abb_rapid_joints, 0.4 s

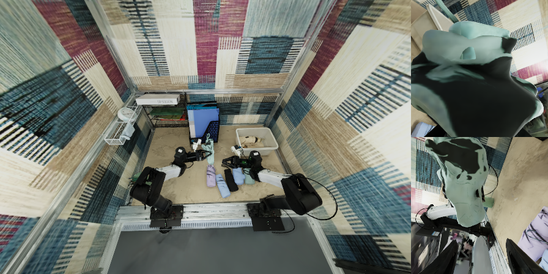R joints 19 79 24 49 -62 66, 247 -64 189, 15 99 -5, 29 -10 -95, 63. L joints -24 88 34 59 58 -69, 285 28 227, 15 -99 4, -41 -3 91, 46. Camera -112 59 889, 63 -1 -78, -2 -100 -1
T_ROB_R: MoveAbsJ [18.7,78.9,23.6,49.2,-62.5,66.0], vmax, fine, tool0;
T_ROB_R: g_MoveTo 63.2;
T_ROB_L: MoveAbsJ [-23.7,88.2,34.2,59.2,58.1,-68.8], vmax, fine, tool0;
T_ROB_L: g_MoveTo 45.8;

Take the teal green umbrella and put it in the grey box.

T_ROB_R: MoveAbsJ [21.7,81.2,20.3,67.3,-59.3,69.1], vmax, fine, tool0;
T_ROB_R: g_MoveTo 63.0;
T_ROB_L: MoveAbsJ [-23.9,88.7,33.5,63.3,57.6,-69.4], vmax, fine, tool0;
T_ROB_L: g_MoveTo 32.7;
